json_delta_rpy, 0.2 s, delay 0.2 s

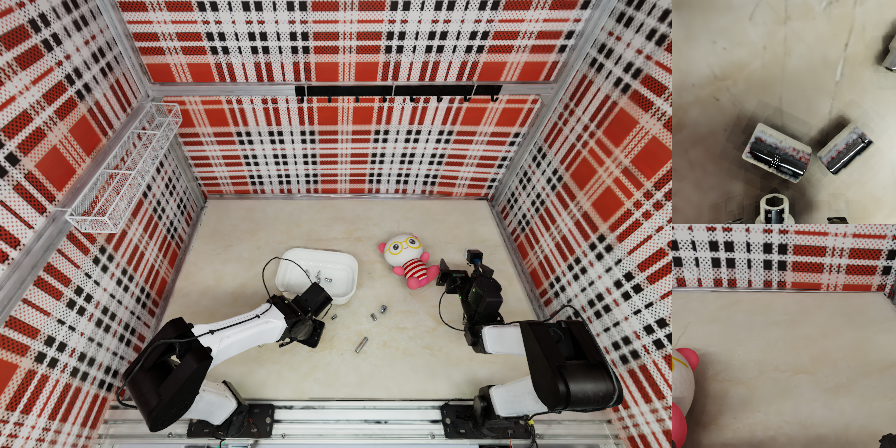R 379 -306 116, 97 -6 -22, -5 -100 4, 87. L 206 131 29, 23 -9 -97, -36 -93 0, 34. Camera -114 51 886, 64 0 -77, 0 -100 0

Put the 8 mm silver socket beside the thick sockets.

{"left": {"position": {"x": 0.6, "y": -0.4, "z": 0.5}, "grip": 0.40}}
